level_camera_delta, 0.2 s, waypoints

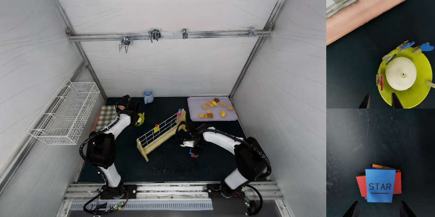R 196 848 345, 2 100 -1, 28 1 96, 46. L -245 786 540, -27 85 45, 54 -26 80, 24. Camera 895, -2 77 64, 100 2 0

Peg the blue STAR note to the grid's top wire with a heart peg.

R500500500500500500501 L498501500500499502501
